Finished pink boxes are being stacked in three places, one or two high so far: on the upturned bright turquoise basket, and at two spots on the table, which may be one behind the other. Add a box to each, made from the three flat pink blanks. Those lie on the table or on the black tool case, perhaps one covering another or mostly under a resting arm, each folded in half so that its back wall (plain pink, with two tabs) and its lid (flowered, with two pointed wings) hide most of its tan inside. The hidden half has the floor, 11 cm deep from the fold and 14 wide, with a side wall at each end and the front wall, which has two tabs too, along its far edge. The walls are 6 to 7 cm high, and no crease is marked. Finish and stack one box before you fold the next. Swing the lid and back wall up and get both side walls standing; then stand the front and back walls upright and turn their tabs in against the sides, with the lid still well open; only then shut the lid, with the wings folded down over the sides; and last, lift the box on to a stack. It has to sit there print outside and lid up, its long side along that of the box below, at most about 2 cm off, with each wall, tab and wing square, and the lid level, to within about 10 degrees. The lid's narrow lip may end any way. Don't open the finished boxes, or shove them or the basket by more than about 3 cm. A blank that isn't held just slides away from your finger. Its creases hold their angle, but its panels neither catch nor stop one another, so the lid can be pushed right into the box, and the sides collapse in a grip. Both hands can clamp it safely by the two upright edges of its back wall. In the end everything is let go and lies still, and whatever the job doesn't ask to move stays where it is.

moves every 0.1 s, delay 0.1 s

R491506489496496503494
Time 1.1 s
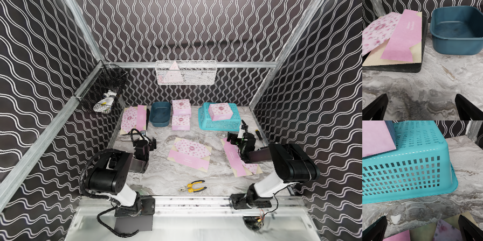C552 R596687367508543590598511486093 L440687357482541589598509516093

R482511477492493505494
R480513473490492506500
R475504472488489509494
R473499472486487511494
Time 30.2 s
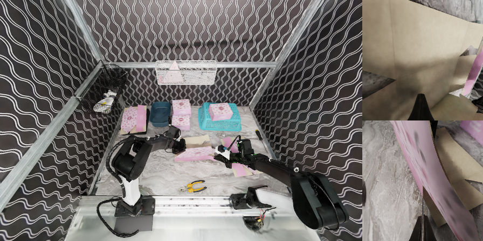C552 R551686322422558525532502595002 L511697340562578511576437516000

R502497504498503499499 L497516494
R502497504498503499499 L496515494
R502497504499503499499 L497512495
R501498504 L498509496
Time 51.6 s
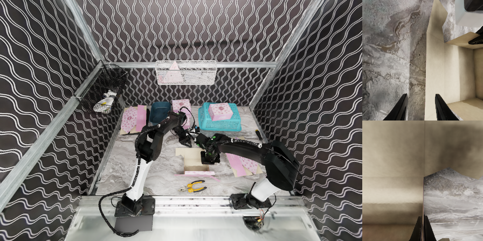C552 R540691315502600498600498498002 L516690344554577466500460408039

L501498498
hold
hold
hold
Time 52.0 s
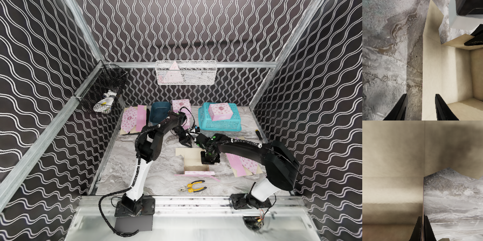C552 R540691315502600498600498498002 L517689344555576465499459409039

hold
L500509497497501503500
L500518492494502505500
L501522491493502505500
L501523491494502505500
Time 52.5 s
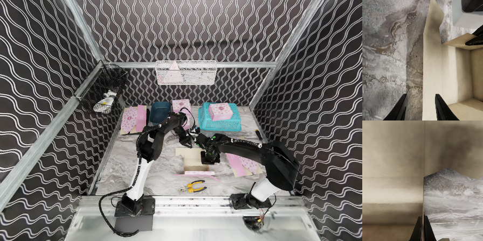C552 R540691315502600498600498498002 L517691343554576462499456410039

L501516491497502504500
L501509492
L500505489
L498505485
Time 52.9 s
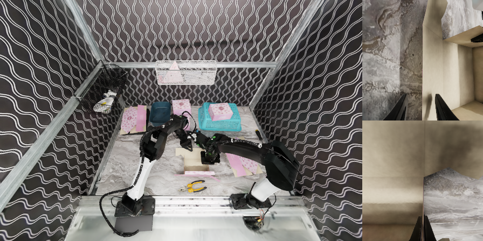C552 R540691315502600498600498498002 L518697339551575457498451413039

L498497486
L498492488503499502500
L498485489503499502500
L498478491504499502500
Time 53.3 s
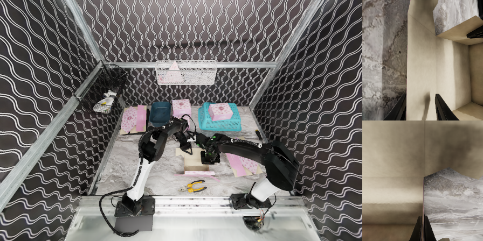C552 R540691315502600498600498498002 L518698334551574455498449414039

L498471492504498501500
L498466491504498500500
L497470490503496497500
L497476489501495495500
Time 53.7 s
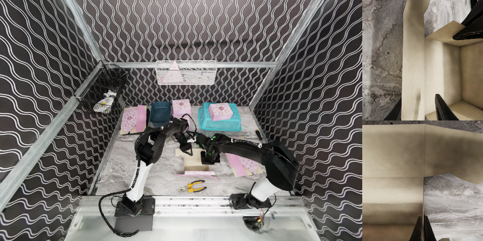C552 R540691315502600498600498498002 L517692331551574456498450413039

L496481488500494493500
L496483491501494492500
L498484496502495493500
L498484499503495493500
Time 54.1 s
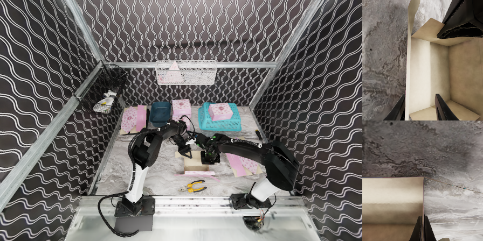C552 R540691315502600498600498498002 L516690325555570455498447415039

L498485500503495493500
L497486499503495494500
L497487499503496495500
L497487499503496496500
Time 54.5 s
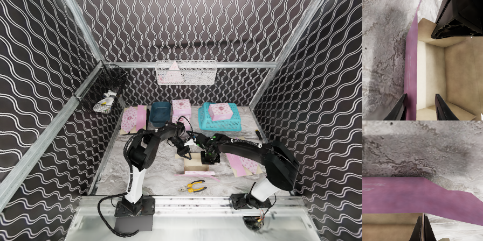C552 R540691315502600498600498498002 L515689323559568457498447415039

L498488500503496497500
L498488500503497497500
L498488501503497498500
L498489502503497498500
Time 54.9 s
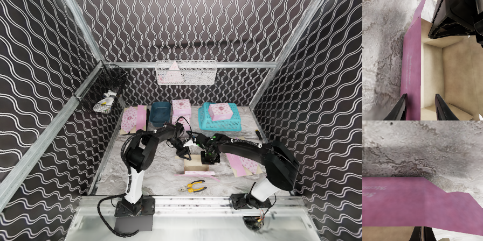C552 R540691315502600498600498498002 L515689322561567457498448415039

L498489502503497498500
L498489503503498498500
L498489503502498499500
L498489504502498499500
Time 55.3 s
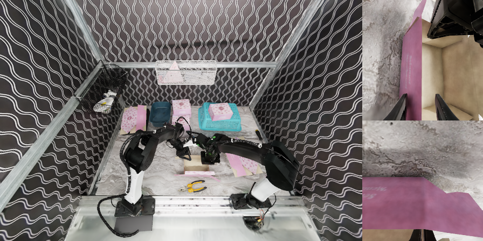C552 R540691315502600498600498498002 L514689321562566458498448415039

L498489503502498499500
L498490503502498499500
L499492502
L499498500
L500502499
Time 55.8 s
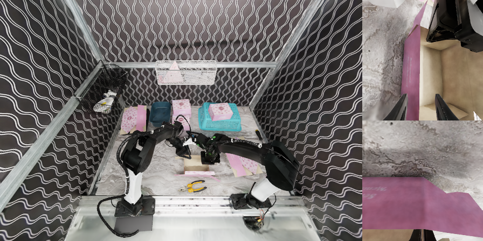C552 R540691315502600498600498498002 L514685323563567461498450413039

L499503498
L500503499
L500503499
hold
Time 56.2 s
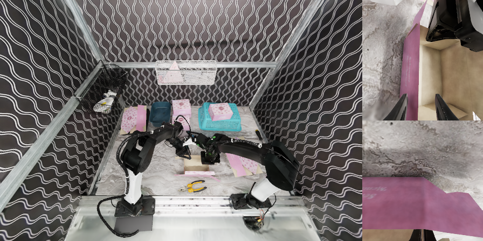C552 R540691315502600498600498498002 L514686322563566460499449414039

hold
L490491504
L479481508
L470472511
L477473510
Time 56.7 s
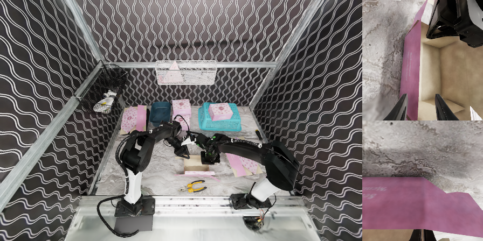C552 R540691315502600498600498498002 L511684324563566460501448415039

L488483517501496499495
L498493526500491498495
L502497529500489498500
L499500532500484497493
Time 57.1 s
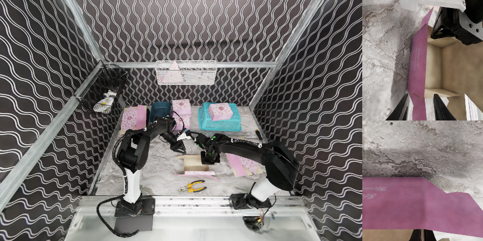C552 R540691315502600498600498498002 L506679329566566464505448414035

L495505531499480497493
L490511525498476497489
L487512519498475497493
L487508517501474496489
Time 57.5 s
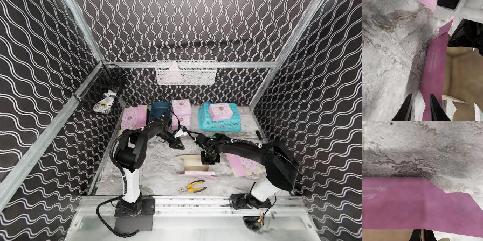C552 R540691315502600498600498498002 L503683335573564476522444420023

L487505518504474495493
L487505515504473495491
L488504513505473495494
L490502509505473495489
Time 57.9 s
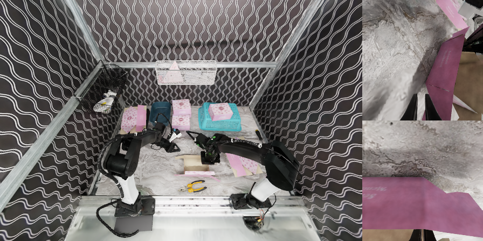C552 R540691315502600498600498498002 L497689333579562495543440433008

L491500506506473496493
L493499497504481495500
L495499490502488493500
L498497495502494493500
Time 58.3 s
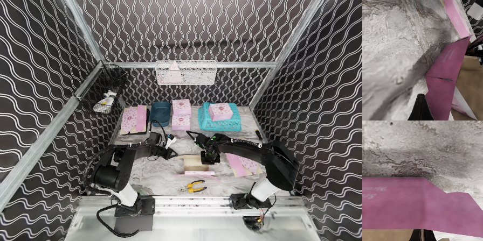C552 R540691315502600498600498498002 L494692327581559507552436443000

L502496489497496492500
L505493484494497491500
L514491481490496490500
L522490482487496490500
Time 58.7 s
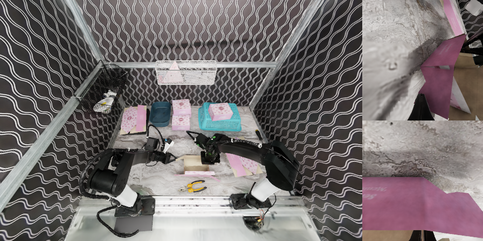C552 R540691315502600498600498498002 L494693320584554507550428452000

L531489489486495491500
L535490493486494492500
L530491499490494493500
L523492503494493494500
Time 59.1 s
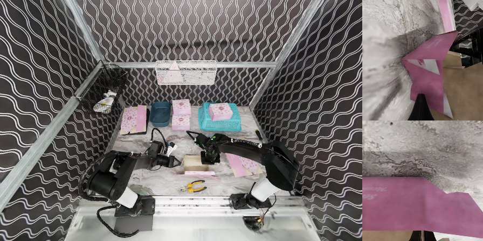C552 R540691315502600498600498498002 L502691313587549500546418467000

L514496507498494496500
L510500506500495498500
L492502503498494499500
L476502498495492499500
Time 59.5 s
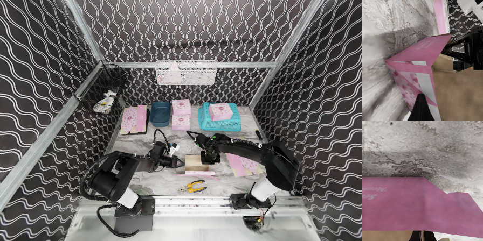C552 R540691315502600498600498498002 L506690312590545500543413475000

L463501493492491498500
L471496495495493498500
R496497513500499500499 L474495498496496497500
R492495525500498500499 L474497501495497497500
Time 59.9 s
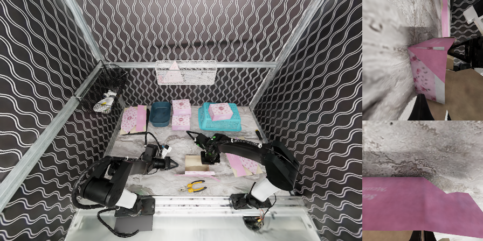C552 R540691315502600498600498498002 L496690311590544506544411488000

R486495538500496500499 L472498502494497496500
R484500544499495500499 L474497502496498497500
R485504542498494499499 L478496499497500496500
R486505540498494498499 L474499496495497497500
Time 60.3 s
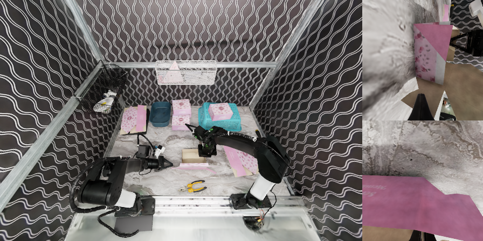C552 R536689327500600500600500498002 L486689312591541509542409498000

R485505540498493498499 L469500493492494497500
R490504527498494498499 L478500493494496498500
R494507519498495498499 L492499490497499499500
R497509512497496497499 L503499487499501500500
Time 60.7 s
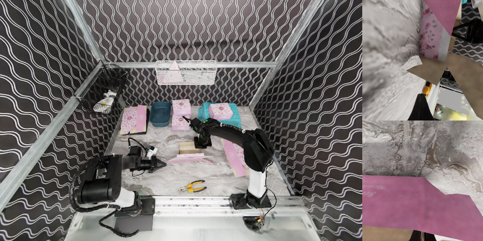C552 R532689339500600501600500502002 L477689311591540514539408508000

R497509508498497497499 L518497495
R498509506498498498499 L531494505
R501507502 L530494514
R501506502 L517499525503497501500
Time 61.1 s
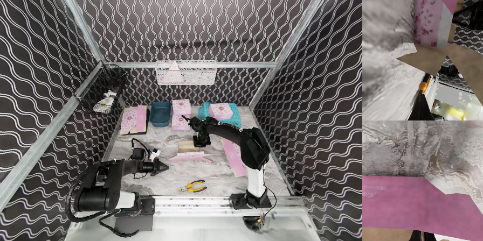C552 R531689341501600500600499504002 L484688307592539508538408509000

R501506502 L505505531503494502500
R500506502 L498508535503497502500
R500506502 L496507538503500501500
R500504501 L497502545505504501500
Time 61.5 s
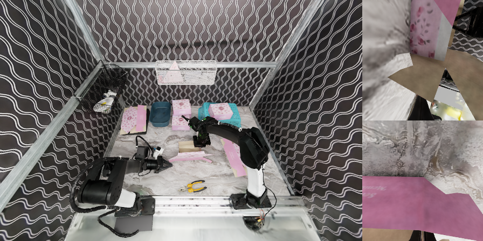C552 R531690342501600499600499505002 L487689312592538509537408511000

L499501544506508501500
L506501539504510501500
L512502534503511501500
L521502525501512500500
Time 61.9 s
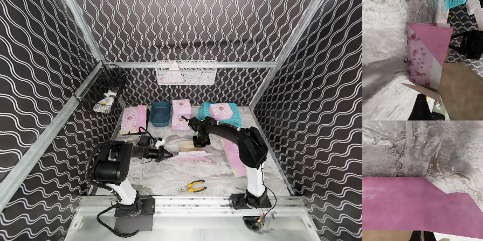C552 R531691342502600498600498505002 L487689328592538506538408506000

L529503520501512500500
L528503512500510500500
L523503507500507500500
L514503504500504500500
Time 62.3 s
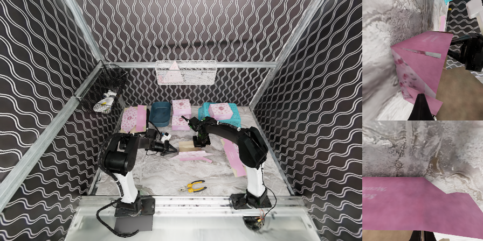C552 R531691342502600498600498505002 L495689334592538496538408501000

L510504504
L493500501500500500500
L480497499
L478495498501499500500
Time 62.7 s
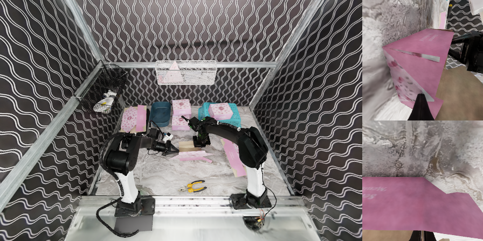C552 R531691342502600498600498505002 L496689333592538494538408502000

L483487503
L493480505504501500500
L499475508505502499500
L500475509505501499500
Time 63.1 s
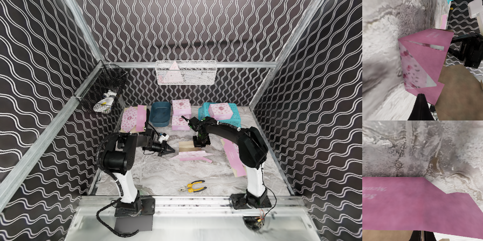C552 R531691342502600498600498505002 L490687333592538495538408505000

L500479508504501499500
L499483506503500499500
L498484507504500499500
L498484508504500499500
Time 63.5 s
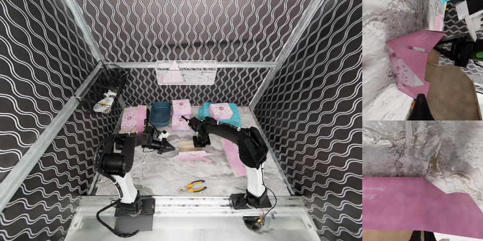C552 R531691342502600498600498505002 L491682334593537495538407504000

L499483509504500499500
L499483509505501499500
L499486507505501499500
L499489506505501500500
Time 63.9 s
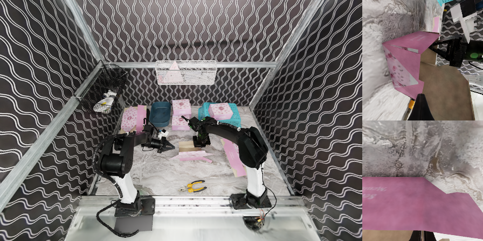C552 R531691342502600498600498505002 L490680335593537496537407505000

L500491505505500500500
L500492505505500500500
L500492505505500500500
L500494504504500500500
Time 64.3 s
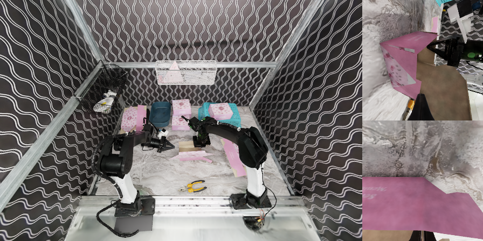C552 R531691342502600498600498505002 L490679336593537496537407504000

L500496504503500500500
L500497504
L500497504
L500498503
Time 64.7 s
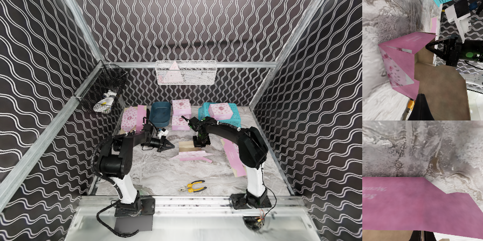C552 R531691342502600498600498505002 L490678336593536496537407503000

L500498502
hold
hold
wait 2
R500500500500500500529 L501485502500499499500
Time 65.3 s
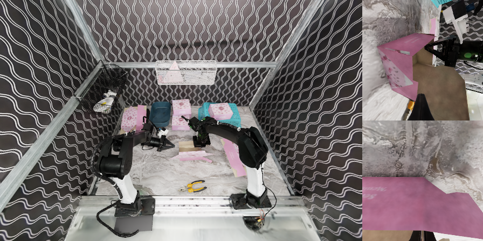C552 R531691342502600498600498505002 L490677337593536497536407502000

R500500500500499500529 L502471504500497497500
R500500500500499500520 L503462504500495496500
R501494500500499500505 L507469506498496505500
R502488500500499500505 L510481508496496514500
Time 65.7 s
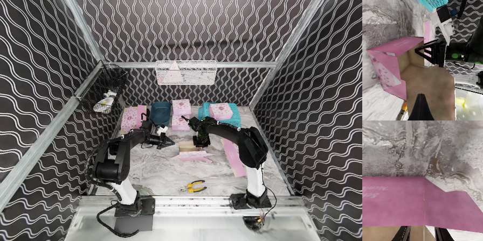C552 R531691342502600498600498505030 L490669338594535501535406499000

R504474501 L512490510494497520500
R506461502500499501500 L513496507492497523500
R508452502 L509497506492496523500
R503457506498499508500 L512504506492495526500
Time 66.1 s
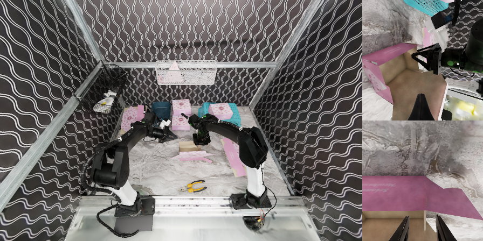C552 R530685344501600499600499505034 L495660342588547502547412497000

R497464509497499514500 L516511505491495529500
R501476513500495518489 L519518502491495532500
R506485516504490520489 L518525500490494534500
R509490514508486521482 L513534499489493535500
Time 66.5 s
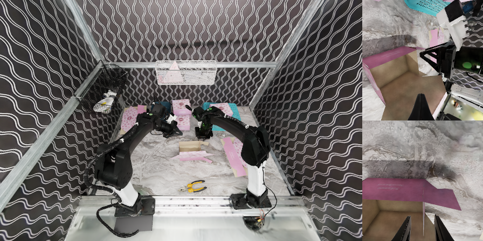C552 R532677350492600500600508505027 L503655344576565504565424496000

R509492512511484522488 L510538499490492536500
R506491513513483523482 L505544499491492536500
R503491514515482524488 L501548498492493537500
R499491516516483525500 L496551496492493537500
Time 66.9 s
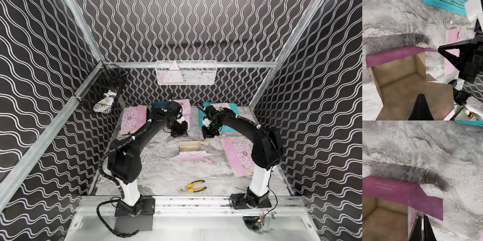C552 R540678354473596505595526517000 L512660344552586502586448501000

R496491516517483525500 L494551495493494537500
R493490514516484524500 L493556495494495534500
R491489512516484522500 L492559496495495532500
R491487510515486520500 L491562497496496529500
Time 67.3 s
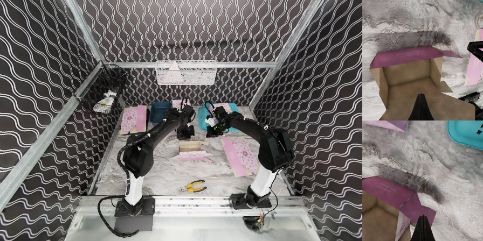C552 R543680357458590511588538529000 L514670342530595500595470503000

R492487509515486520500 L493562500497496523500
R494487508515486521500 L496560501499497517500
R495487507514487519500 L497552502500497513500
R493496505514486520500 L495551499500497510500
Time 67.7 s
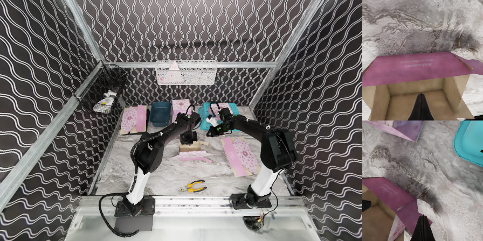C552 R544681360444582515579546540000 L515684342515599498599486505000

R490504504515485521500 L493549496500498509500
R489507501512486519500 L491544495499498508500
R491510499510489516500 L491537495499498508500
R492509497507491514500 L492531496499499508500
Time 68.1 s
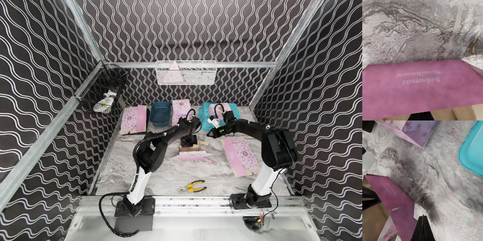C552 R544685362431571518567552553000 L516693342513599499599487506000

R493508494506492512500 L491529495499499508500
R495507494504493511500 L490529493498499508500
R495506493504494510500 L489529492498499509500
R496505493503495509500 L489527492498499509500
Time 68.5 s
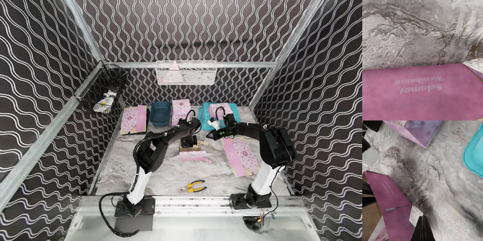C552 R544688361427566518562554556000 L516694342514599500599486506000

R496505492502495508500 L489526492498499508500
R496505493502495508500 L489526492498499508500
R497505492502496508500 L489525492498499508500
R497504492501496507500 L490522493498499508500
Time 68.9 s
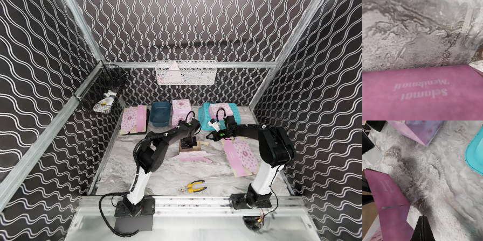C552 R544690361424563518560555558000 L515696341513599500599487506000

R496501493501496506500 L490520494498499508500
R495498495501496506500 L490520493498499508500
R495498495501497505500 L490520493498499508500
R495498495501497505500 L490520493498499508500
